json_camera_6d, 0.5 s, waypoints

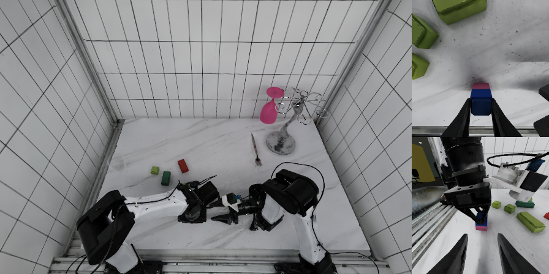R 30 294 843, -99 15 1, -11 -75 65, 50. L -49 315 848, 0 51 86, 100 0 0, 31. Camera 893, 0 -64 -76
{"right": {"position": [0.030, 0.294, 0.843], "rotation": [-0.103, -0.644, -0.758, -0.110, -0.750, 0.652], "gripper": 0.050}, "left": {"position": [-0.049, 0.315, 0.848], "rotation": [0.004, -0.862, 0.507, 1.000, 0.003, -0.003], "gripper": 0.031}}

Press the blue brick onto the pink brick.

{"right": {"position": [0.030, 0.294, 0.843], "rotation": [-0.103, -0.643, -0.759, -0.110, -0.751, 0.651], "gripper": 0.050}, "left": {"position": [-0.054, 0.312, 0.847], "rotation": [-0.154, -0.850, 0.504, 0.988, -0.120, 0.100], "gripper": 0.000}}
